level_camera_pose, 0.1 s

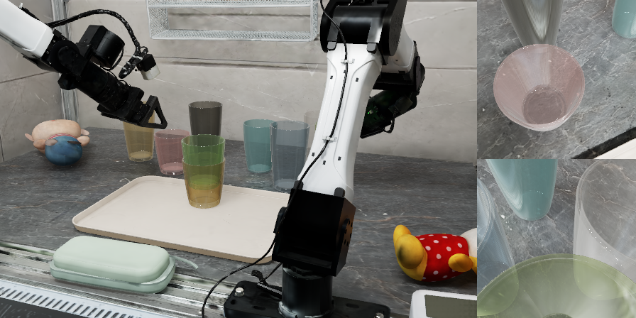R 203 287 1040, -54 57 62, 75 -1 66, 91. L -197 262 1066, 52 64 57, 73 0 -68, 91. Camera 403, 0 31 95, 100 0 0
R551572510446557562575499566091 L451565516552564557573500432091

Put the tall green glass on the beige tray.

R551572510446557562575499566092 L450567518552564558574500433092
